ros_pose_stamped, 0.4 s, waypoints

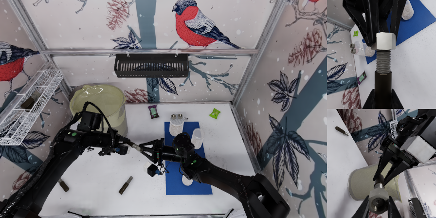R 261 55 259, 22 97 -8, 30 1 95, 26. L 296 128 249, 28 -70 -65, -73 29 -62, 21. Camera -83 -33 894, 67 0 -75, 0 -100 0
right_pose: {position: {x: 0.2611, y: 0.0547, z: 0.2586}, orientation: {x: -0.191, y: -0.710, z: -0.677, w: 0.024}}
right_gripper: {position: 0.0264}
left_pose: {position: {x: 0.2957, y: 0.1282, z: 0.2485}, orientation: {x: 0.428, y: -0.802, z: 0.413, w: 0.046}}
left_gripper: {position: 0.0212}

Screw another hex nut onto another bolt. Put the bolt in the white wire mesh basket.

right_pose: {position: {x: 0.2597, y: 0.0587, z: 0.2598}, orientation: {x: -0.497, y: -0.445, z: -0.681, w: 0.301}}
right_gripper: {position: 0.0000}
left_pose: {position: {x: 0.2966, y: 0.1272, z: 0.2497}, orientation: {x: 0.426, y: -0.802, z: 0.417, w: 0.046}}
left_gripper: {position: 0.0000}
